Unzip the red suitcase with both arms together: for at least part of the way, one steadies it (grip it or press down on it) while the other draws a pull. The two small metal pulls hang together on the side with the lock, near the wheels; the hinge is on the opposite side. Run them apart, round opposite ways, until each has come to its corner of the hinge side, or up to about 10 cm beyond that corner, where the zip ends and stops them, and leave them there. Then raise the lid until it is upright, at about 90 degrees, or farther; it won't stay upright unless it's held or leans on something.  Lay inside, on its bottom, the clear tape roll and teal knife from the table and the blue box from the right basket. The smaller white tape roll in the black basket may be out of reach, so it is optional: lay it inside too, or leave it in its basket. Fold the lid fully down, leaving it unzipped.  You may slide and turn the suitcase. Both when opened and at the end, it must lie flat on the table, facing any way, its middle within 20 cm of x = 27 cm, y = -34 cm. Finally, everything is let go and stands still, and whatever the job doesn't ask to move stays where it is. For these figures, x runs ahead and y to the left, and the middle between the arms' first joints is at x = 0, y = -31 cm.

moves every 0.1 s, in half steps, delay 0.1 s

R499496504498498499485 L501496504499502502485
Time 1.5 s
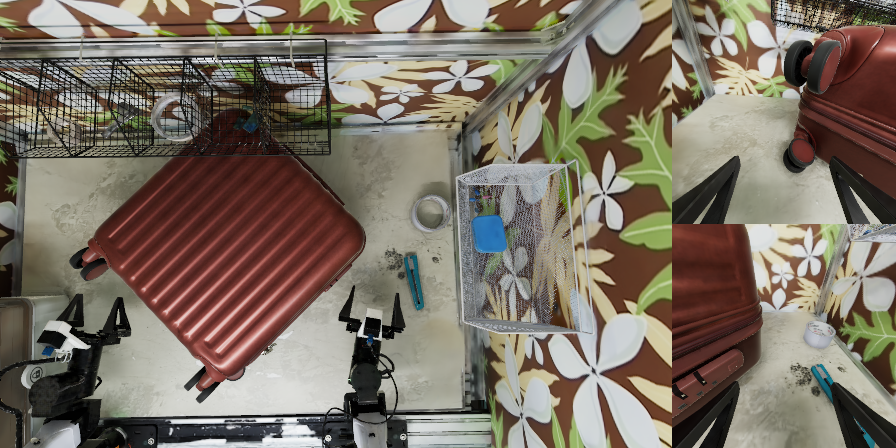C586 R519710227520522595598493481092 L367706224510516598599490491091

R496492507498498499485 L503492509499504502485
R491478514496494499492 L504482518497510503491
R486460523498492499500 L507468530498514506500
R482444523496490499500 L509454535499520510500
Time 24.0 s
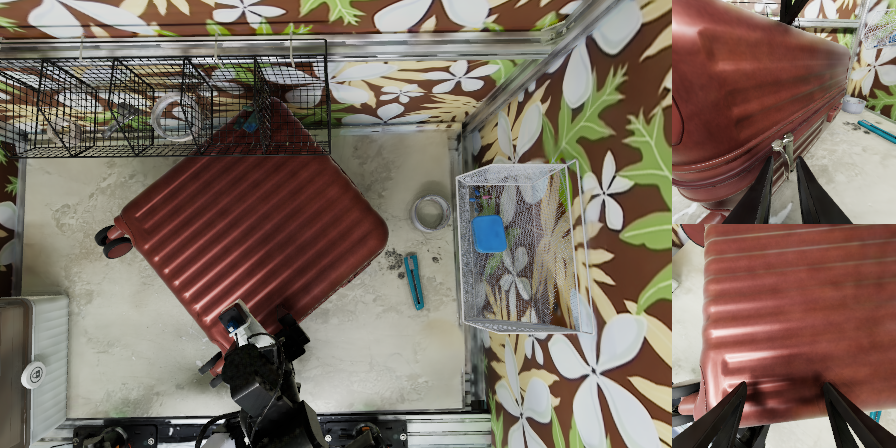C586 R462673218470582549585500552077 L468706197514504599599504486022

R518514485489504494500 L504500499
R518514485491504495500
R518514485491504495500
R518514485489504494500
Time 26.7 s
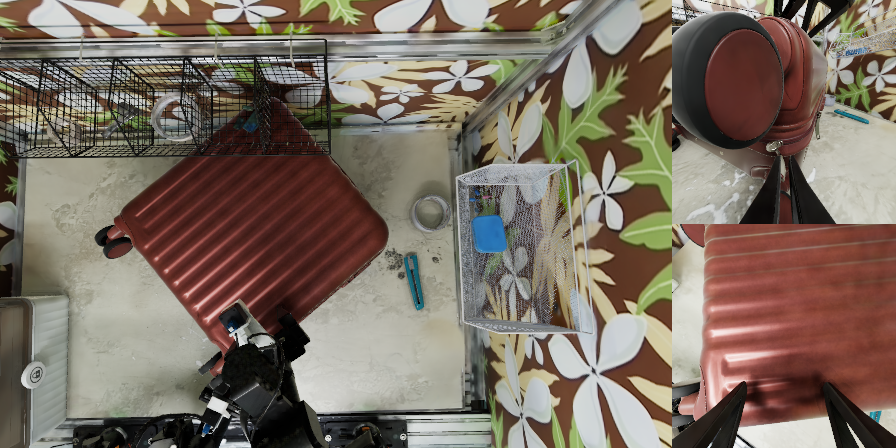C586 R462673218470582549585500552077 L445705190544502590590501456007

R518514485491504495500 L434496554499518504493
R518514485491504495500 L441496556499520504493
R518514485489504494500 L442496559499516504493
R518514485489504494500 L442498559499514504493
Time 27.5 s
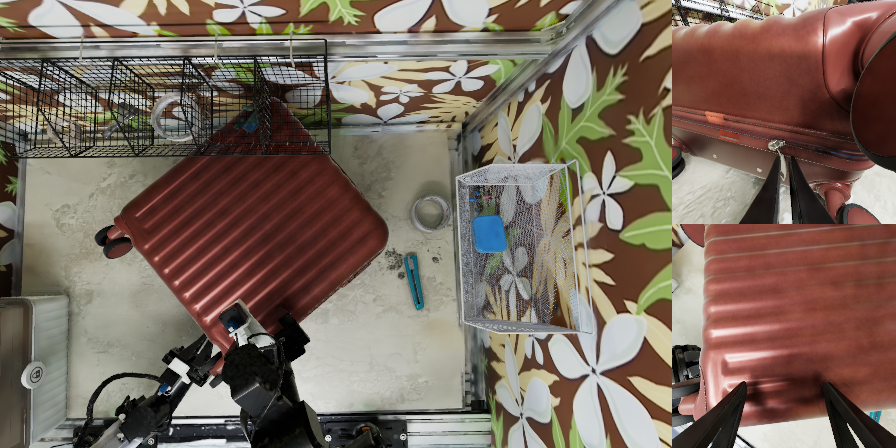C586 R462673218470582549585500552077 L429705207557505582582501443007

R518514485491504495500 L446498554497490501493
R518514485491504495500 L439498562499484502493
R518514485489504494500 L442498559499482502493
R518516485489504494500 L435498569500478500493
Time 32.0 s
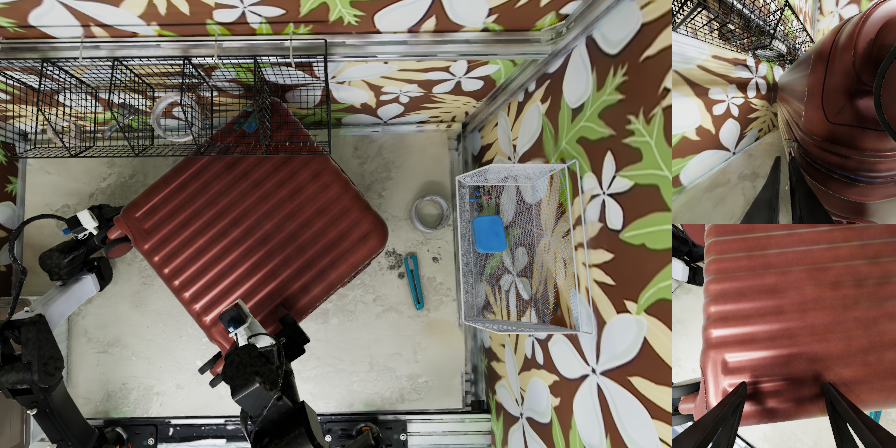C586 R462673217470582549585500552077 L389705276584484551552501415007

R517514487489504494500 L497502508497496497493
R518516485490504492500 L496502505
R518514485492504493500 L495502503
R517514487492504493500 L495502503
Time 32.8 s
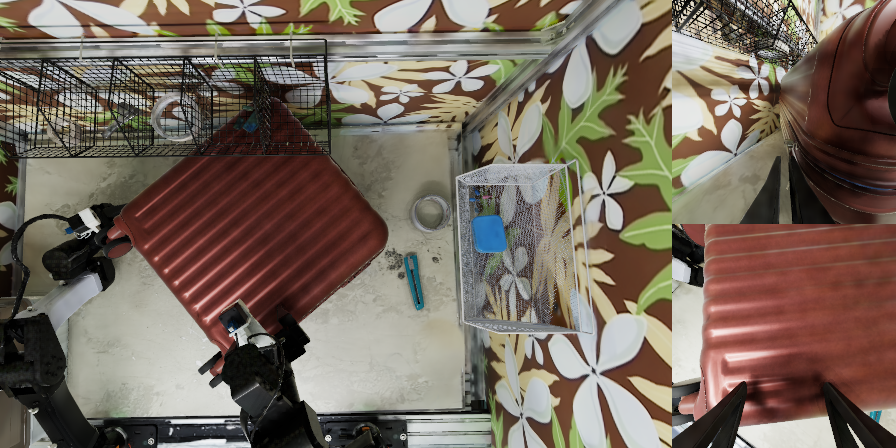C586 R462673217470582549585500552077 L389705277583483553554501416007

R518514485491504495460 L498502499496500499513
R515514486491502495474 L498502499497502501511
R508514488493500496493 L503500491501506504500
R508514488493500496500 L503500491501506504500
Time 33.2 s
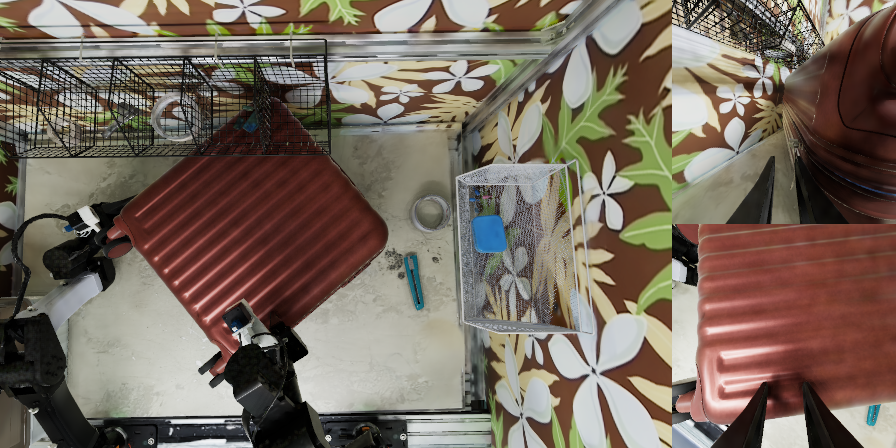C586 R464673217472583549586500551033 L389706278581482555556498417019

R506514489493500496500 L503500491503506503500
R506514489493500496500 L503498491503506503500
R506514489493500496500 L503498491503506503500
R506502489493500496500 L496498486503504505500
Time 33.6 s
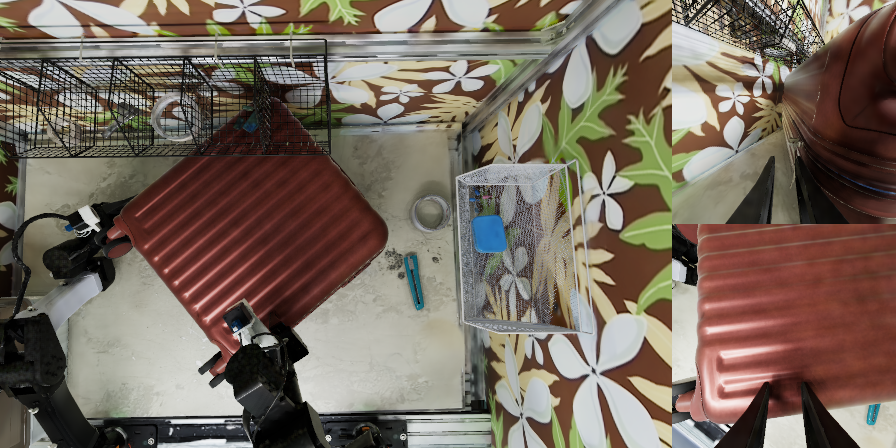C586 R464673217472583549586500551031 L389706278582483555556497417019

R506490487493500496500 L487500481503504505500
R506466489493500496500 L479496480501502504500
R503442491 L475482481503502505500
R513432473509498505500 L483448494505504504500
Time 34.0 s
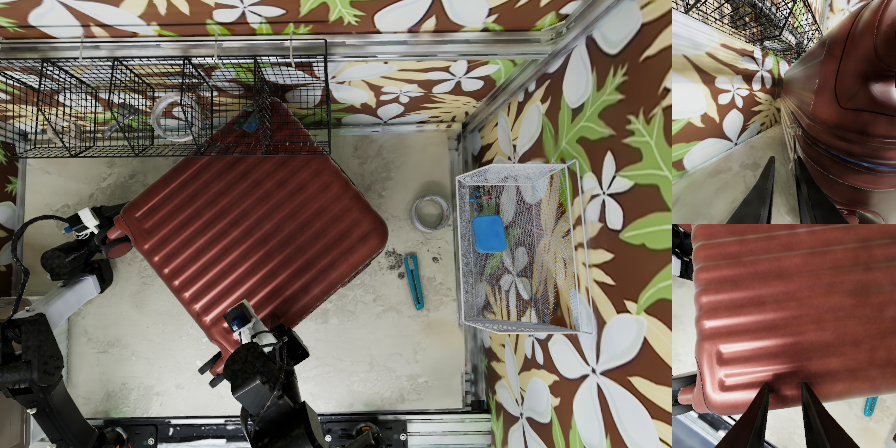C586 R465673215475587543586500550031 L386709276583486555555495416019

R522426459525498515500 L494414506509506503500
R514424471534498520500 L504408508512506502500
R511426474546498528500 L507388517514506503500
R506438483554498533500 L507382523510506501500
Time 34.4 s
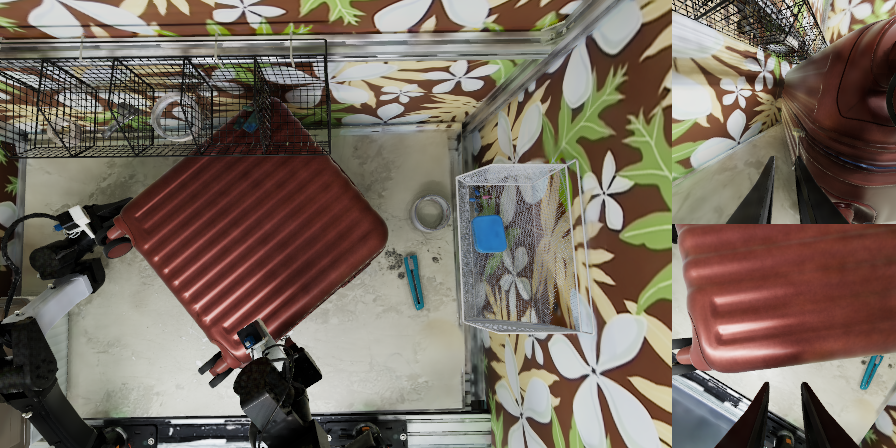C586 R472674204479591536586500550031 L384705277583487554554494416019

R500450494553498530500 L506398521506504500500
R492446506558498534500 L509390524506504500500
R483446520565500539500 L511388525
R480452521561500537500 L513394523504502501500
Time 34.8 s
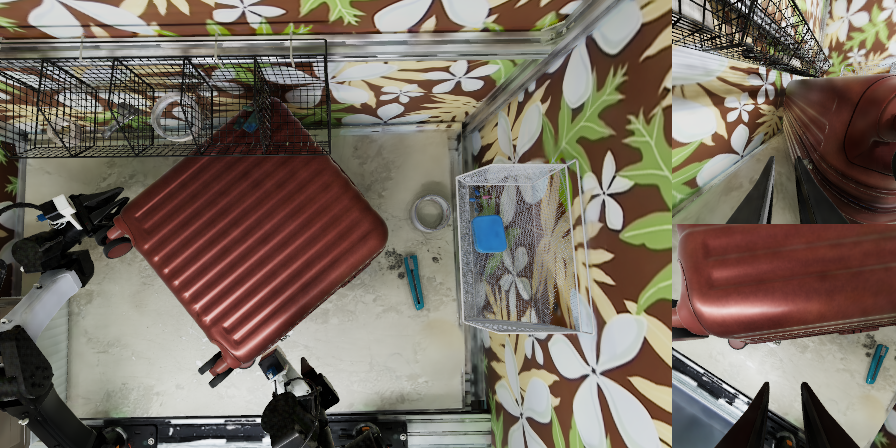C586 R478680194476587542586500550031 L384695281584487553553495415019

R477458524565500539500 L516386520503502503500
R472460533569500540500 L520380517501502504500
R471456537565500539500 L516390514
R469456542565500539500 L518394496504500508500
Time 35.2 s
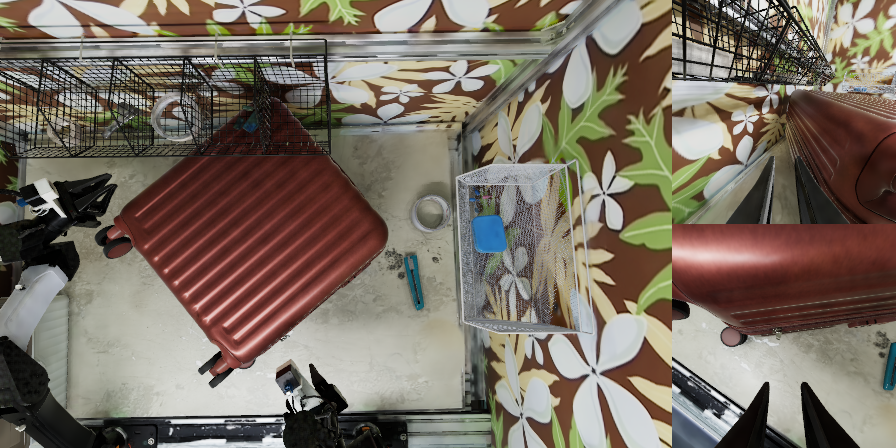C586 R481692188471582550586500550031 L383684286584489553553492415019

R465454549568500542500 L521402482501498509500
R463456547567500539500 L521410475501498509500
R464456545566500541500 L528418454499496510500
R460450550570500542500 L533434437494494511500
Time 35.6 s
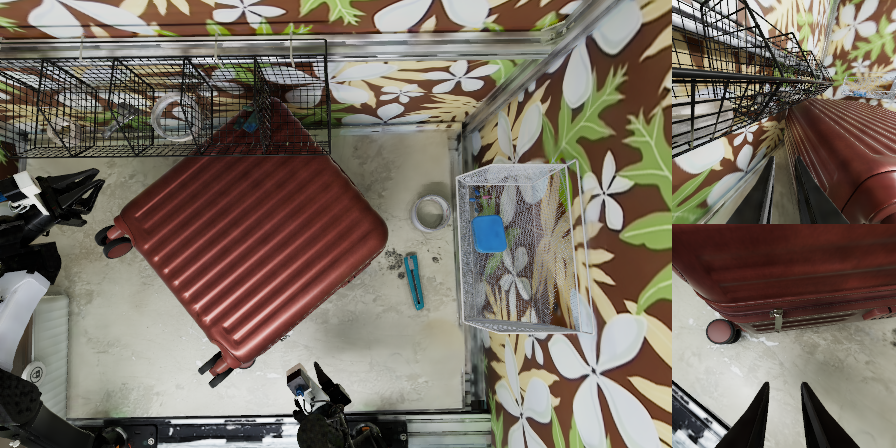C586 R481704186466575557586500551031 L384673285584493554554491416019

R462434551565502540500 L531454445495496509500
R462416551559500539500 L542454444497494509500
R461396554559502539500 L551460441496492511500
R465400549555502537500 L558470435492492512500
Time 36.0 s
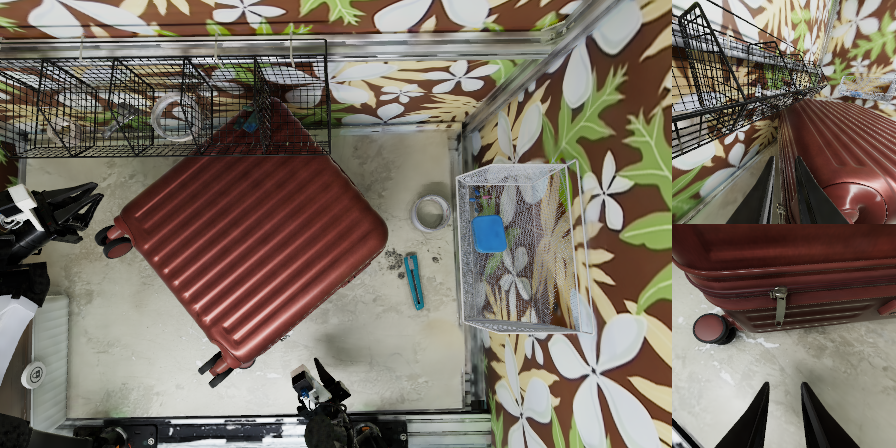C586 R481713186463568563586499551031 L388668278583499556555489417019

R468400544550502534500 L562462428495492515500
R470390545547500530500 L556464426496492518500
R468384544545500530500 L552474425494492519500
R469386542543500529500 L537482445497494516500
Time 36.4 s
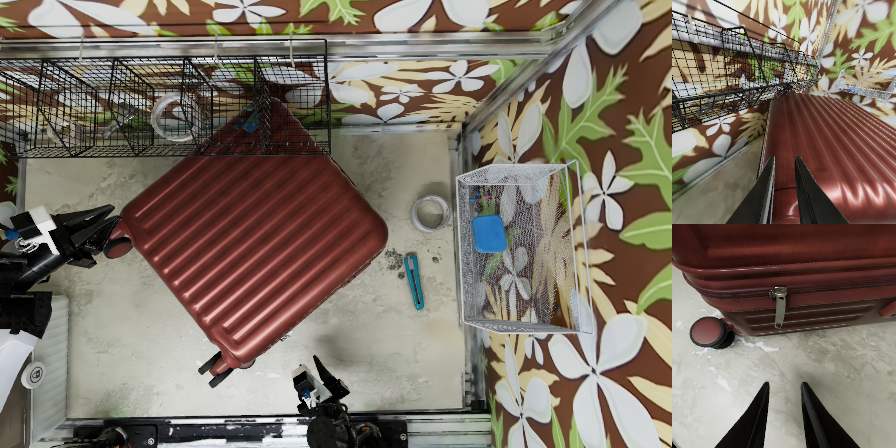C586 R480714187461563567586500551031 L397666267581508557558485420019

R470388540543500529500 L536490442495494515500
R472390541543500529500 L536498436494492517500
R472396539540500526500 L541498421492492518500
R476410534533500521500 L534484435499496515500
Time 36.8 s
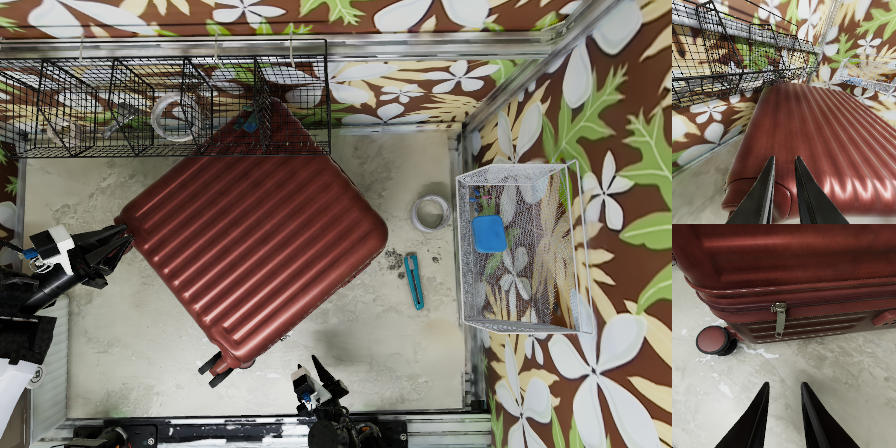C586 R479711188459558570586500551031 L404667256578520559562484423019

R480424529528500518500 L534478435501496515500
R484440524522500516500 L533486433498496518500
R488458517517500512500 L539496420493494521500
R492472512512500508500 L532490435497496516500
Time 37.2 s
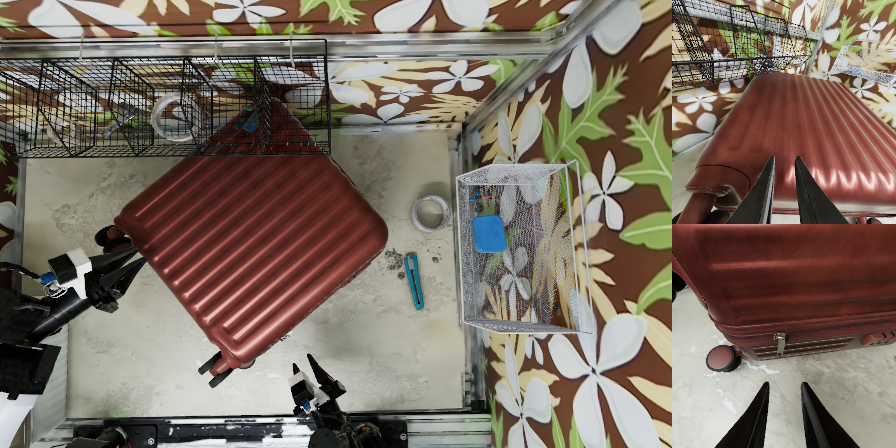C586 R477703191456549575586501550031 L411667246576529559564485425019

R496480507509500505500 L527492433499496516500
R497490503 L521500431496496518500
R499496502 L523506417496496520500
L521496431499498515500
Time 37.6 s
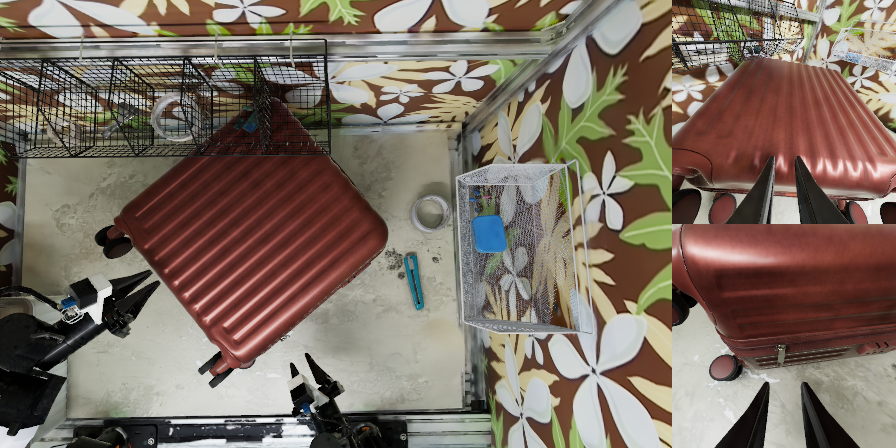C586 R476700192454544577586501550031 L416668235572539557566486426019

R500504500 L518494432499498515500
R501504498 L517498430499498516500
R501506498 L521506418496498518500
R501506498 L516502432497500514500
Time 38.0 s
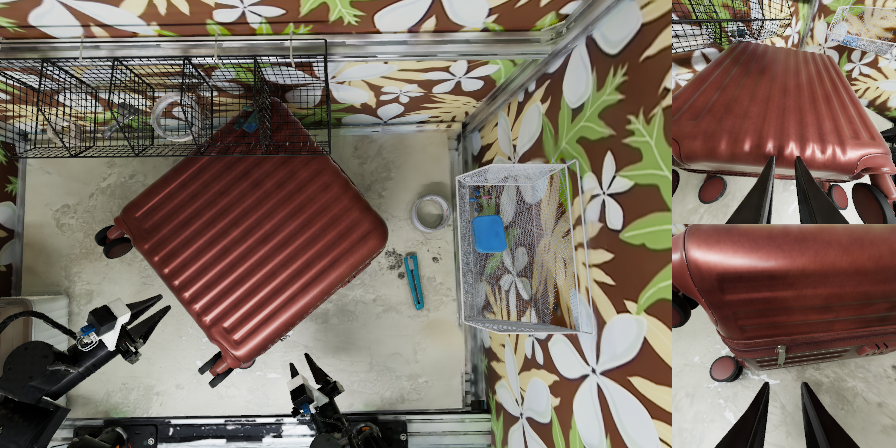C586 R476700193454543578586501550031 L421669224569547555566489426019

R501506498 L511500434497498514500
R501504498 L510504432497496516500
R501504498 L515506417496498518500
R501504498 L510498432498500512500
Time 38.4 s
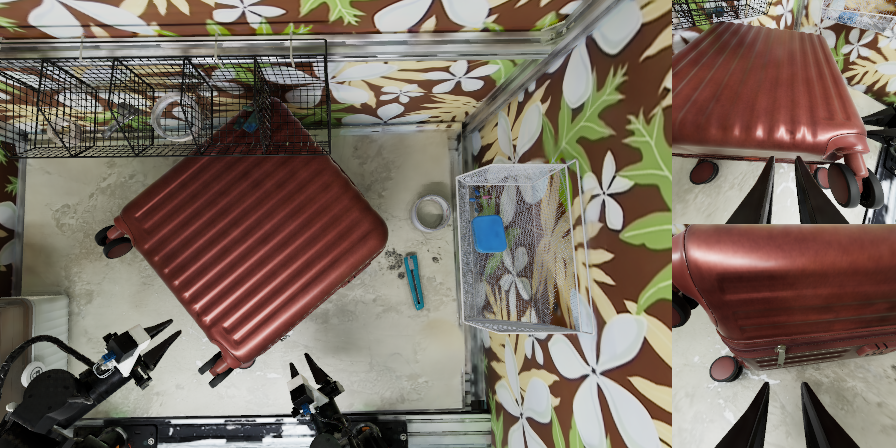C586 R476700193454543578586501550031 L425671212566555551565492425019

R501504498 L502502437496496511500
R501504498 L498512436496496513500
R503504499 L504514423493498515500
R502504501 L503508435496500511500
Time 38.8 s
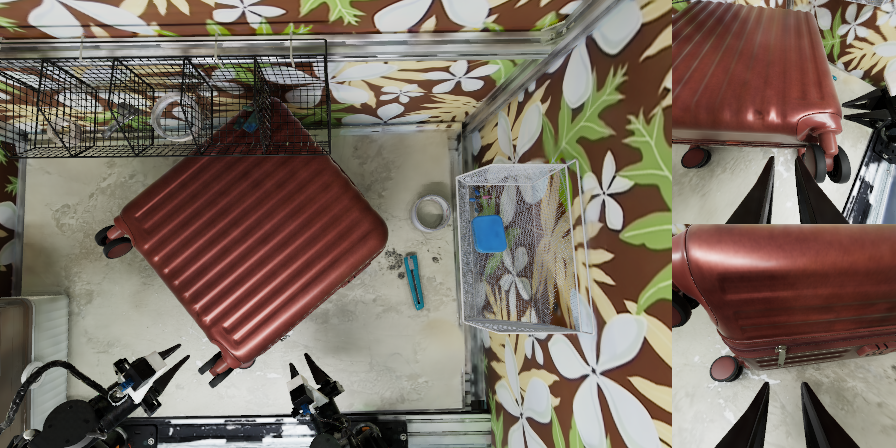C586 R476700192454543578586501550031 L427673201562562548564495423019

L496504448497496509500
L495502458497496508500
L496500461500496506500
L497496463501498503500
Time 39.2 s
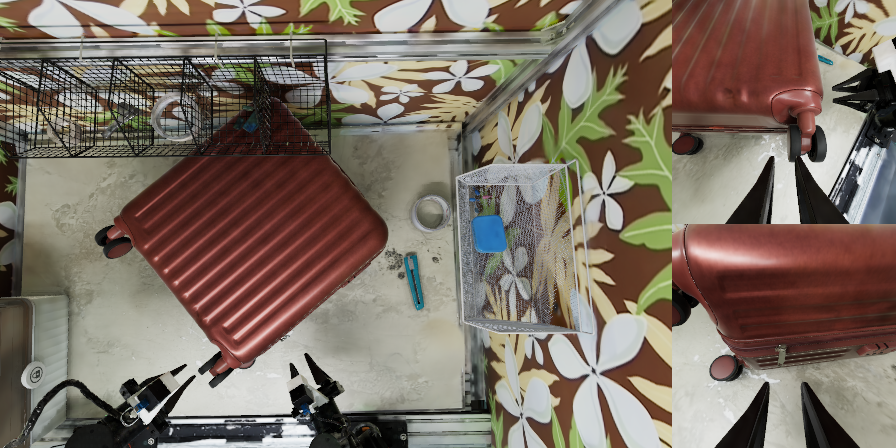C586 R476700192454544578586501551031 L428676192558569544563496423019

L497492472502498501500
L495492477
L496492480502498501500
L499492478
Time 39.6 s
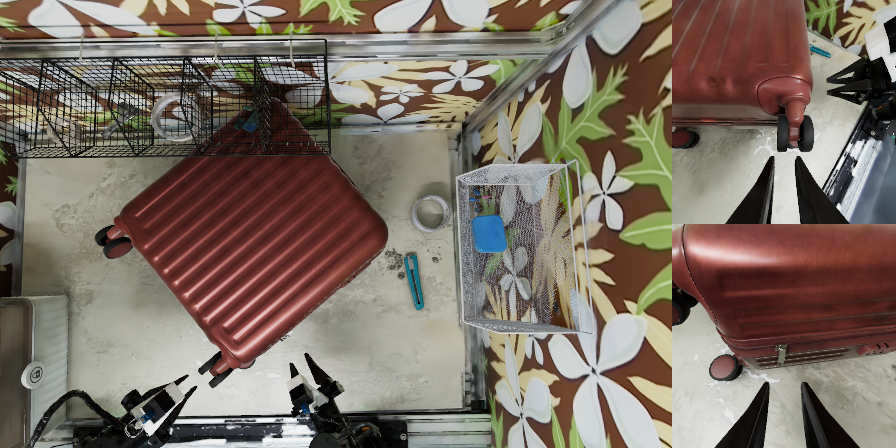C586 R476700192454544577586500551031 L428677187556571543563497422019

L501490479503498499500
L500488481503498499500
L498486487
L498482493506498496500
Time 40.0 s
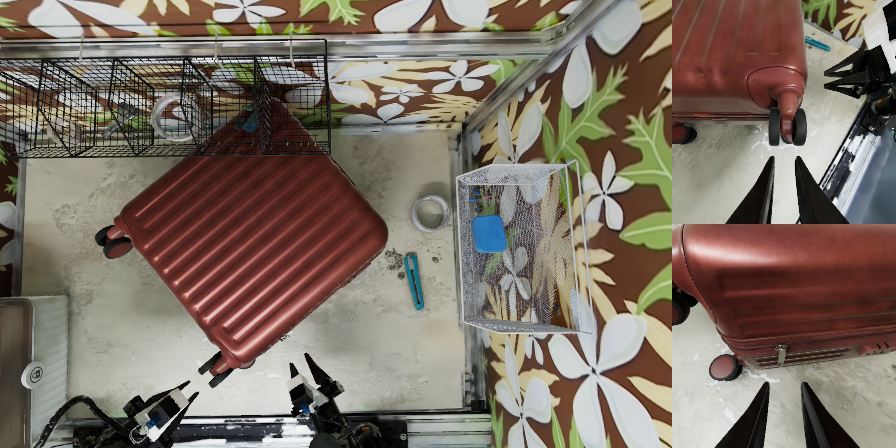C586 R476700192454544577586500551031 L429678184554573541563498422019

L499480497506498494500
L501478498506500494500
L501478498504500493500
L501480498504500493500
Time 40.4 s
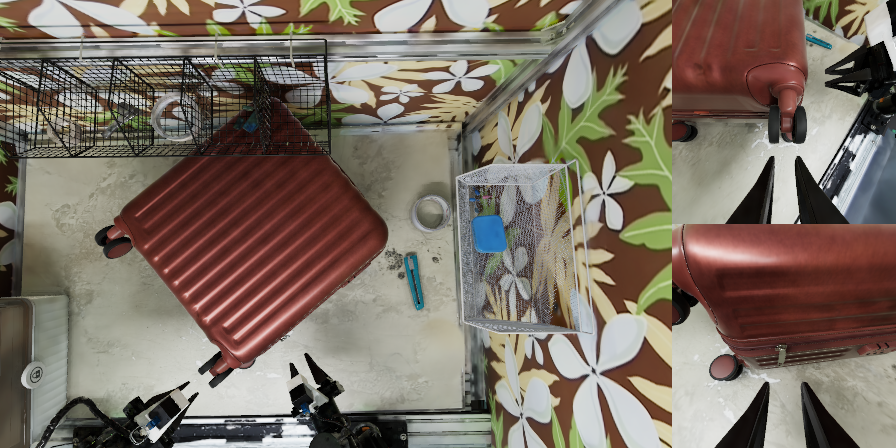C586 R476700192454544577586500551031 L428678184553574542563498422019

L501480498504500493500
L503484499504500495500
L504490501
L506494502
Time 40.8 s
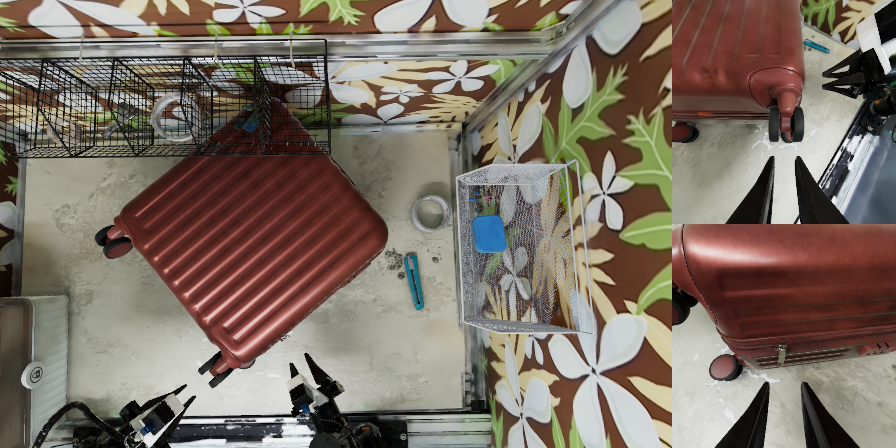C586 R476700192454544577586501551031 L428676183555572543563498422019

L503496503
L503496503
L503496503
L503496503
L503496503
L504498501
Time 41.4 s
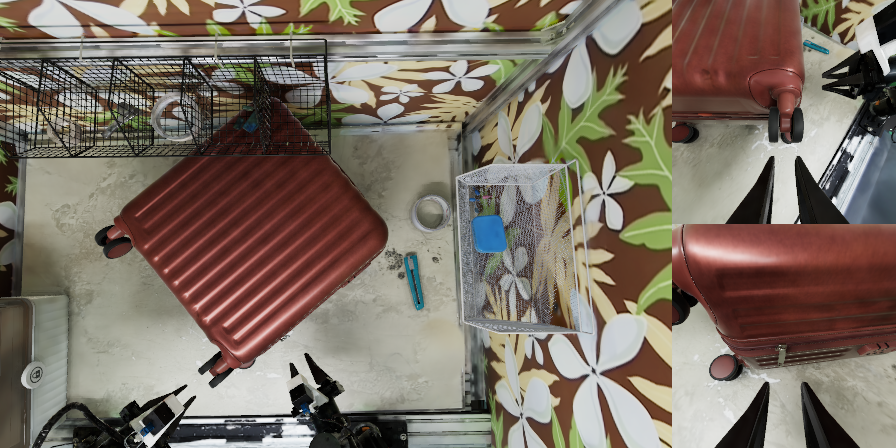C586 R476700192454544577586501551031 L428676184555572543563498422019

L502498501
hold
hold
R497502503 L502500501500500500540
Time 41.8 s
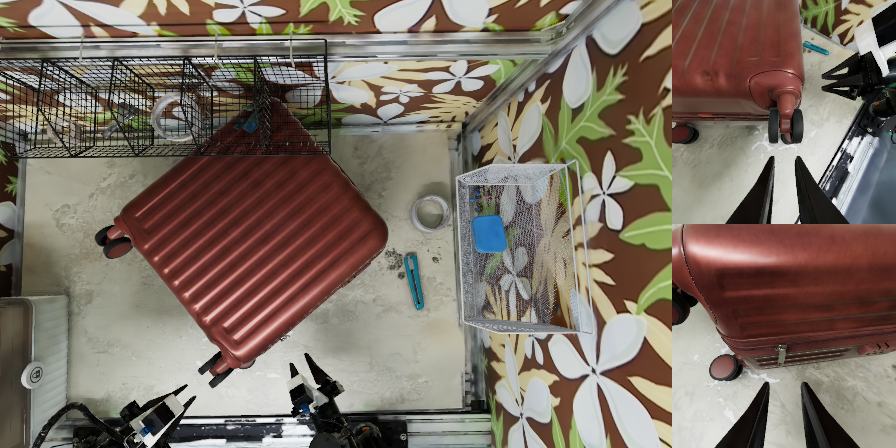C586 R476700192454544577586501551031 L428676184555571543563498422019

R496504507 L502500501500500500540
R491506514 L503504503500500500538
R487506519 L507506504502500501518
R482506528 L512512508502500501509
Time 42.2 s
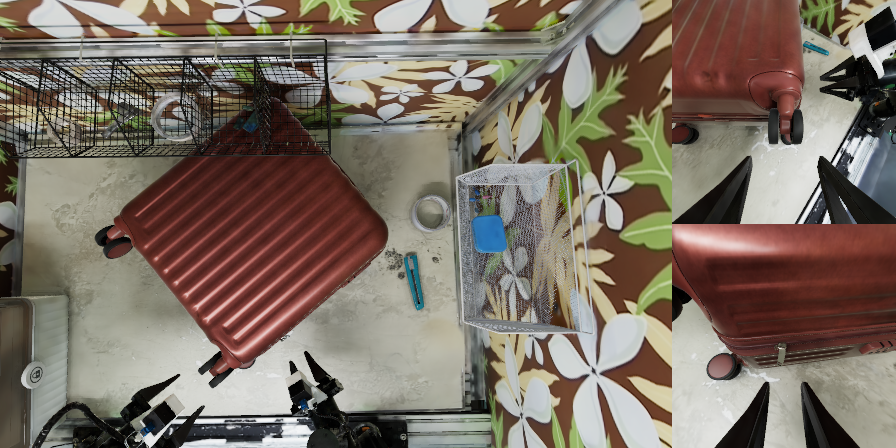C586 R476702193455546577586500550031 L429676184555571543563498422070

R479508533505500504500 L516518509
R477512539505500504500 L519526513503500503500
R474512540507498504500 L523534514
R480504529506498506500 L524542516
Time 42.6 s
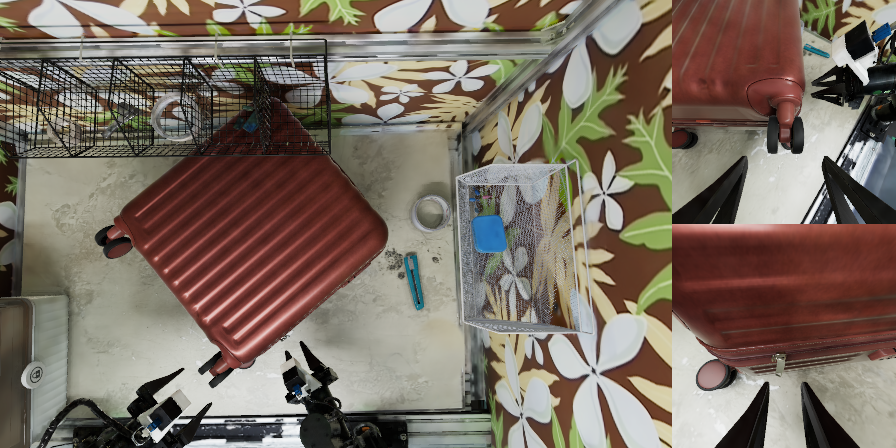C586 R473705198456548576587500550031 L432677186556570545563499423075

R486494516508498507500 L522548518
R492488506510498508500 L518546515
R497490501509498505500 L515538513
L511534510
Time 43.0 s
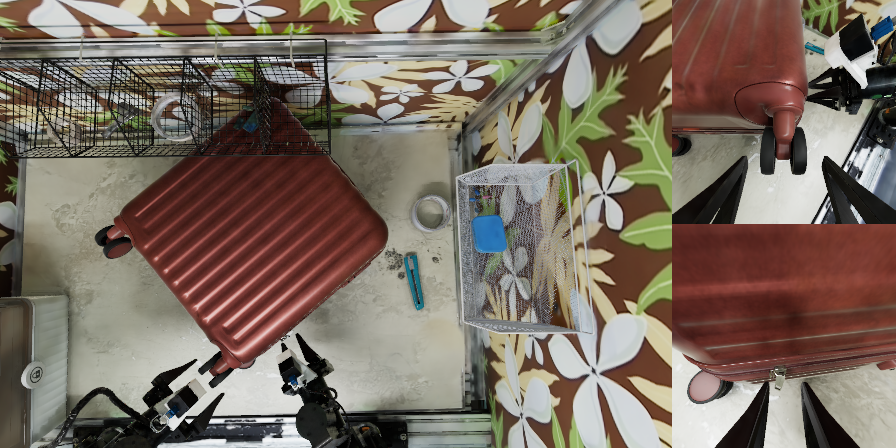C586 R471706201455547576586501550031 L436682189555570545563500423075

R501502496 L509532509
R501504496 L506534506
L504534508
L504534508500502506500
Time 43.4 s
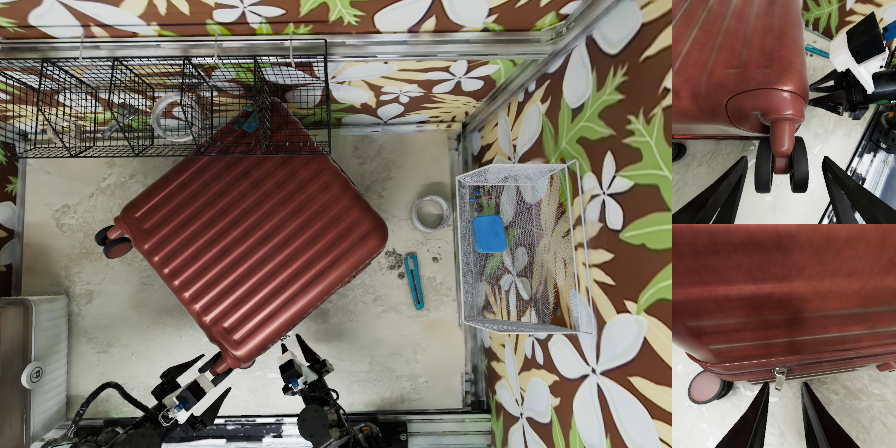C586 R471706201454545577586500551031 L438683190556570545563499423075

L502534507500502506500
L499530504498502506500
L493526502498502506500
L492524499498502506500
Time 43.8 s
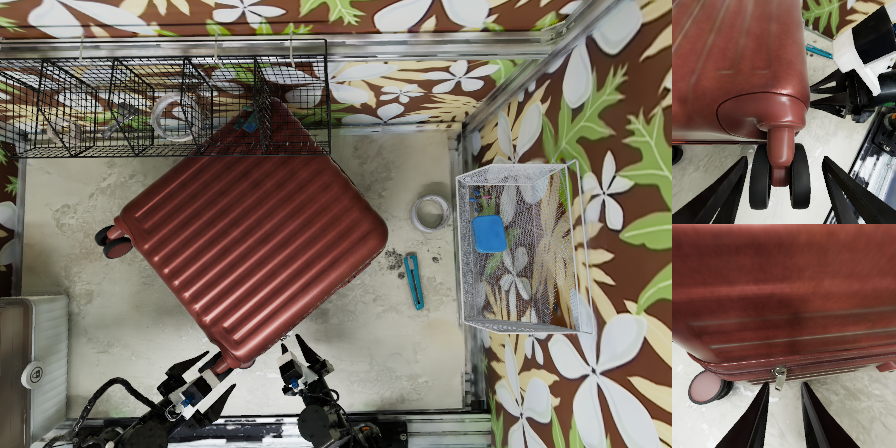C586 R471705201454545577586500551031 L440685191556569545563500422075

L492524499498502506500
L492524497498502506500
L491524497498502506500
L492522497498502506500
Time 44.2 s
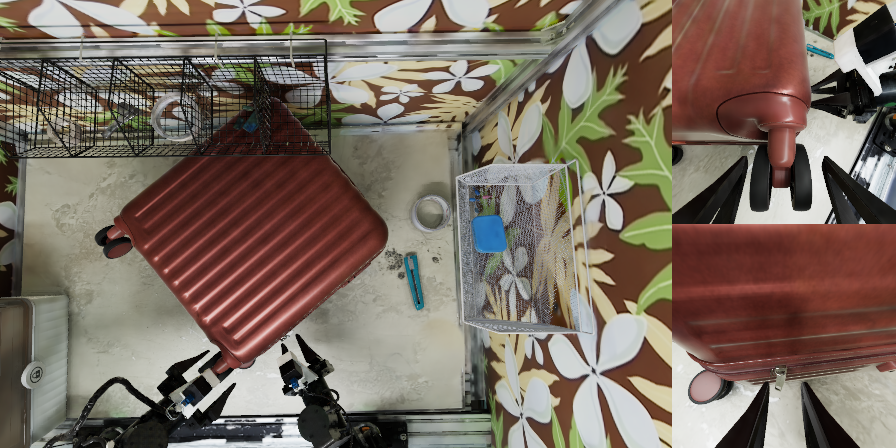C586 R471705201454545577586500551031 L439686191556570545563500422075

L494512498
L498504499
hold
hold
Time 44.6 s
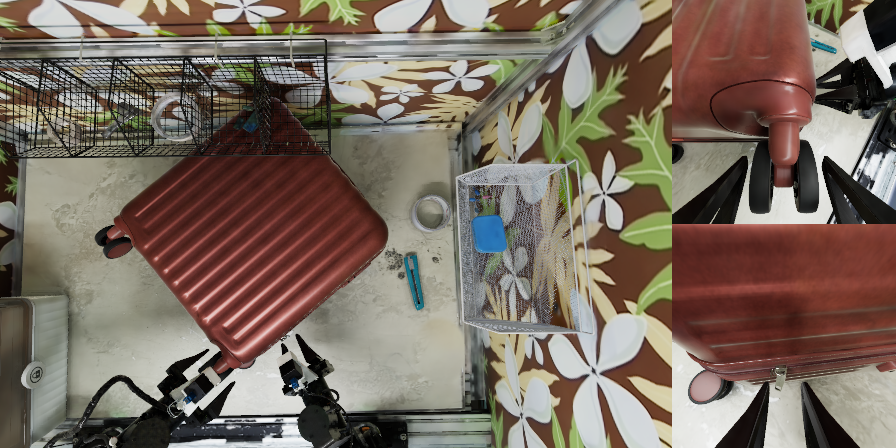C586 R471705201454545577586500551031 L439688191554571545563501422075

R500502500498500499470 L500502500500500500460
R500502500498500499470 L500502500500500500460
R500502500498502499490 L500502500500500500460
R500500500498502499494 L501500498500500500460
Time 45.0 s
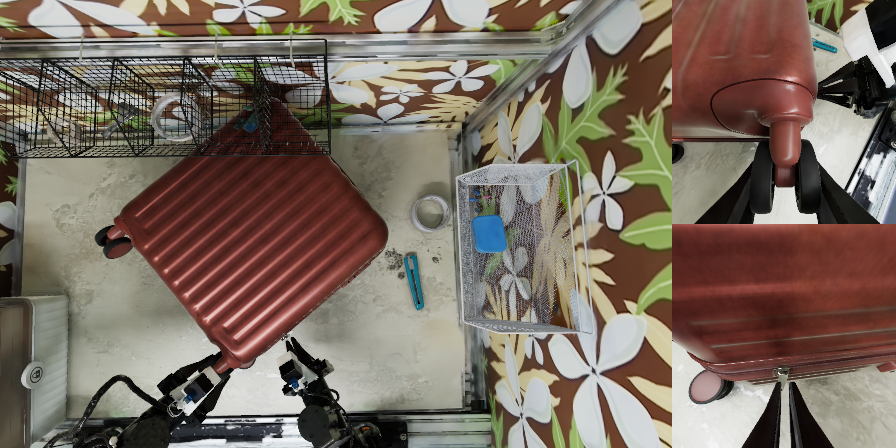C586 R471705201454545577586501551007 L438688191554571545563501422046

R500500500498502499494 L501500498500500500460
R501500503498502499494 L501500498500500500460
R508500507
R515500513
R526502523496504499494
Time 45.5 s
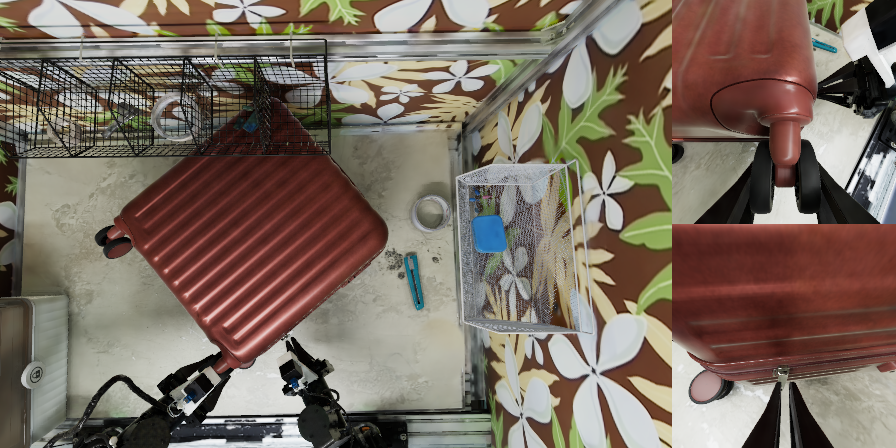C586 R471705201454545577586501551007 L438688191554571545563501422046

R538500532496506499494
R556498546494510498494
R570496557494514498494
R576496563493516496494
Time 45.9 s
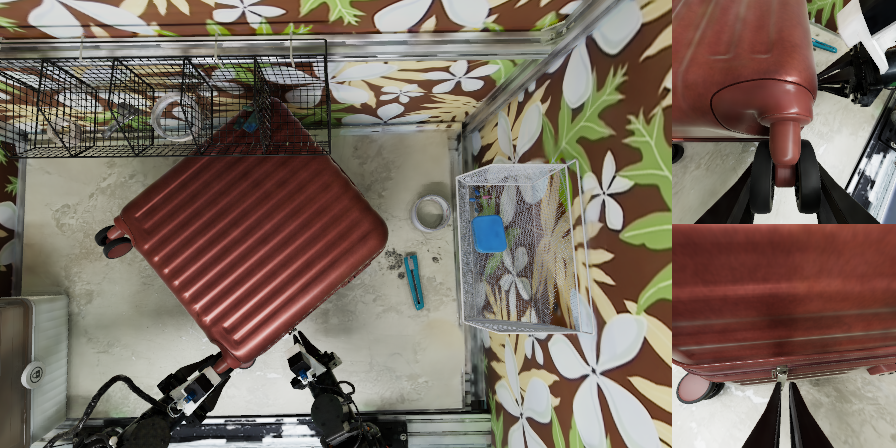C586 R476705205453546575585501553007 L438688191554571545563501422046

R581496567493516496494
R563496552494516498494
R565496553496514499494
R566500554496512499494
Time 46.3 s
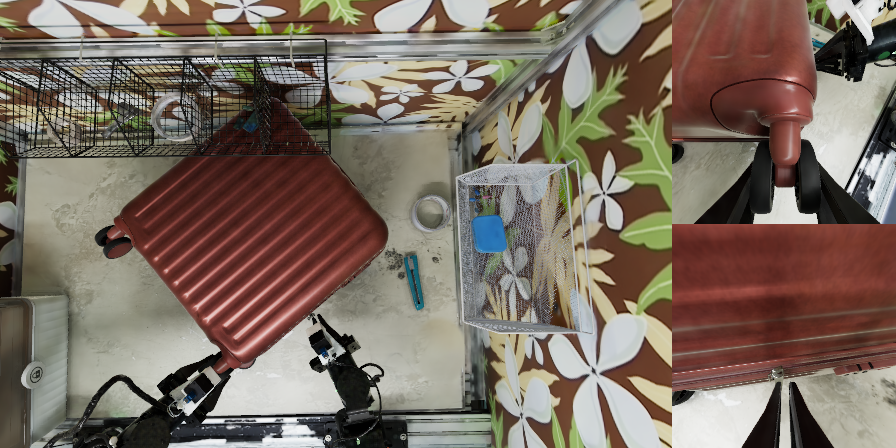C586 R486706214457549576587501549007 L438688191554571545563501422046

R558500549496512499494
R565496553498512499494
R566502554496510499494
R559500549496510499494
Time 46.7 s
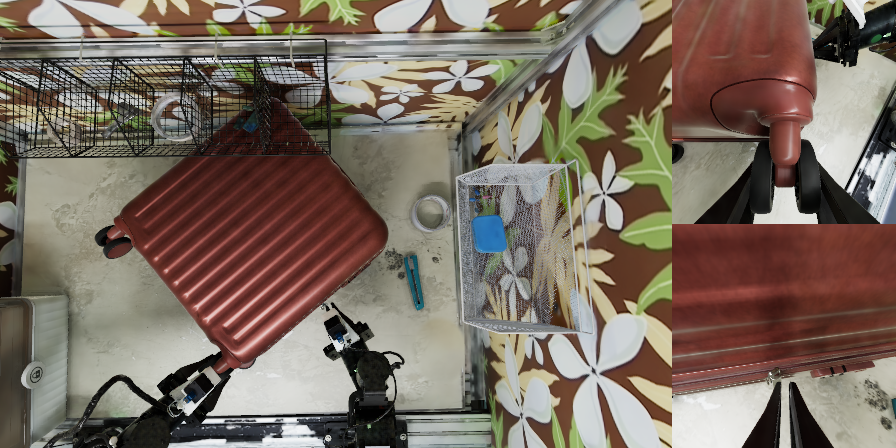C586 R494706220458550575587500549007 L438688191554571545563501422046

R565500553496512499494
R568502554496510501494
R559502549496510501494
R563502552496508501494
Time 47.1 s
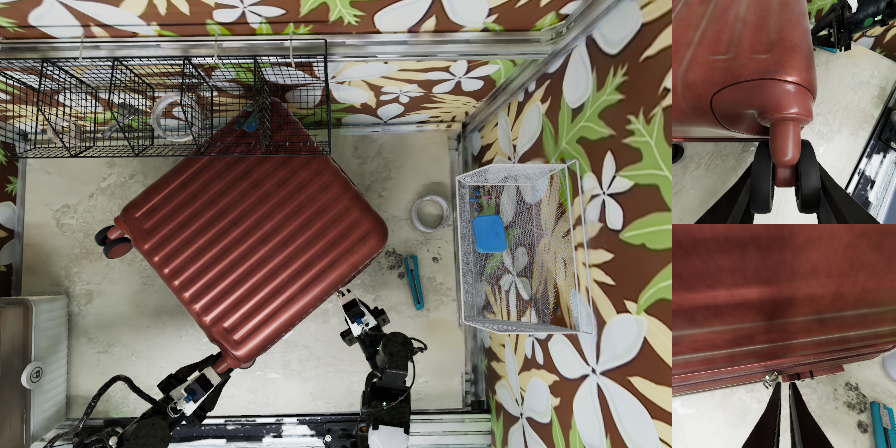C586 R503706228459551576588500548007 L438688191554571545563501422046

R565502553496506501494 L500500500497500501490
R554502546
R537502515497502501494 L485500495497506503490
R521502486497498501494 L470500490496512505490
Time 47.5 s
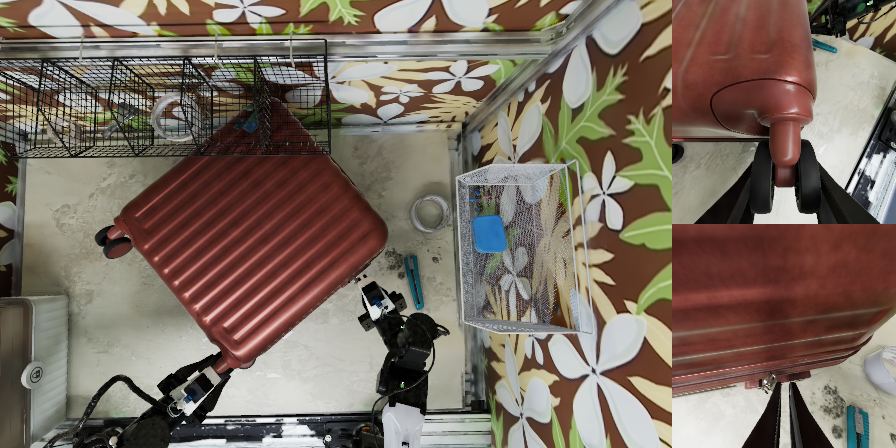C586 R511706234459552575588500547007 L438688191554571545563501422046

R511502460496494501494 L450502485494520506490
R506504437496490501494 L431502479497526508490
R496504418496486501494 L422502476499532510490
R486504409497482501494 L419502477501532509490
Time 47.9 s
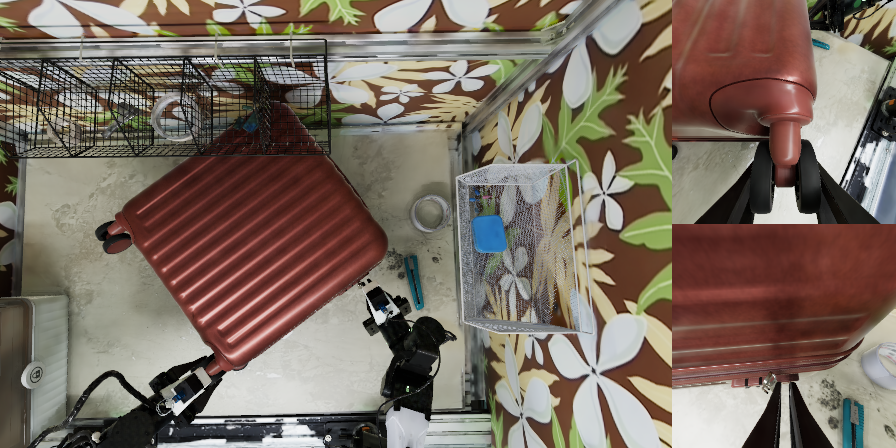C586 R513706230458552575587500549007 L433688190559571538557498418046

R478504406497478501494 L422500482501532509490
R472504406499474504494 L427500486502530507490
R468502407499474504494 L430500489504530508490
R462502405501472504494 L433498492504528506490
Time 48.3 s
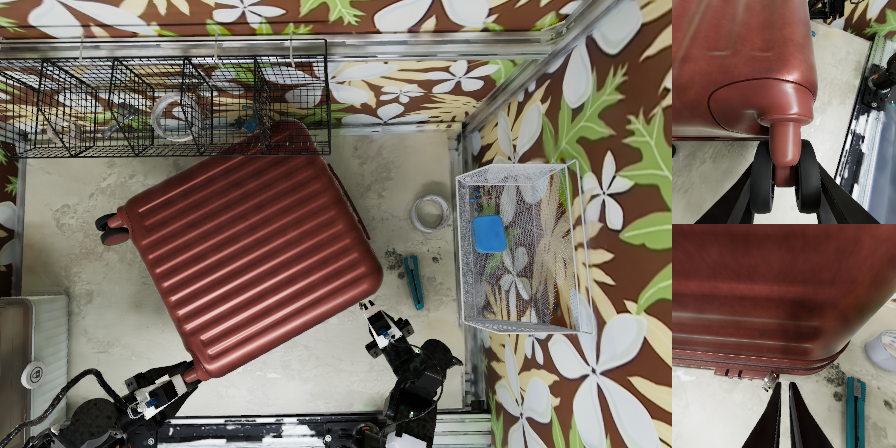C586 R514706219456553573586500552007 L422688188563572528544496410046

R454502403501472504494 L434498495504530506490
R451502401502472507494 L435498497505530504490
R449502401502472507494 L439498501507530504490
R448502403502472507494 L441498501507530504490
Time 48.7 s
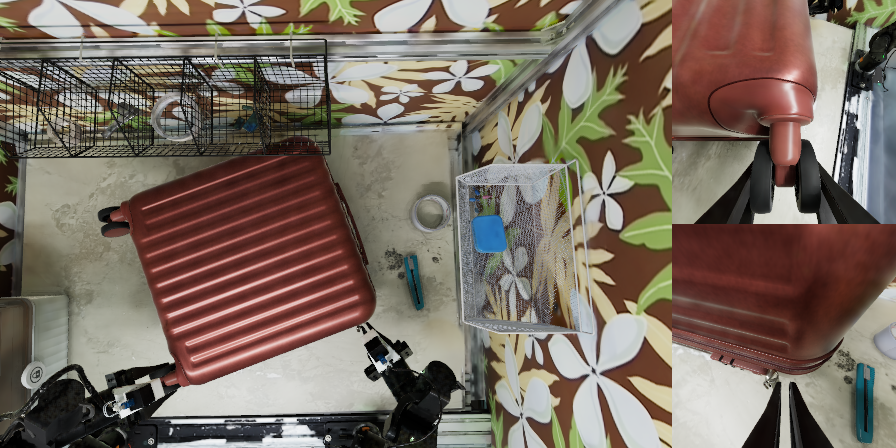C586 R511706207453553570583500556007 L413688187567572518531495405046

R447500405502474507494 L444496504506530506490
R445500406502476507494 L443496506506530506490
R444500410502480507494 L447496508506530506490
R447500419502482507494 L453496508507526504490
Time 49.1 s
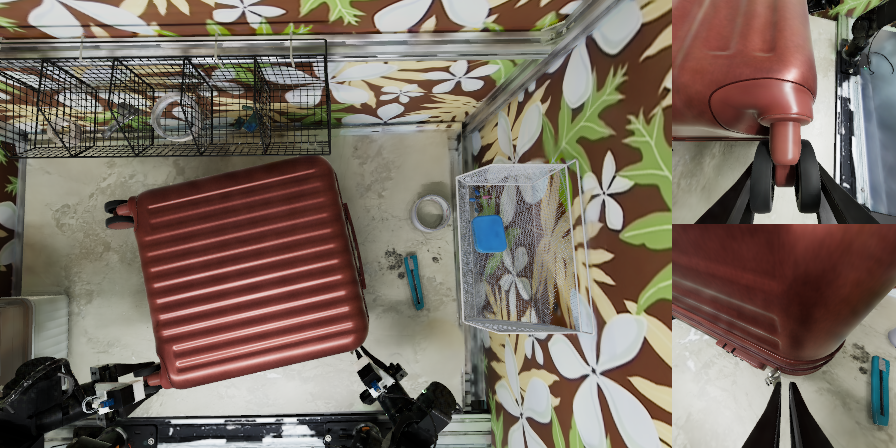C586 R508706195449553568580500560007 L405688187569571509518495402046

R451500431501482504494 L460496508507522504490
R460500451501484504494 L471496505507516504490
R463498458501484504494 L475496504507514504490
R466498461501488504494 L477496505507512504490
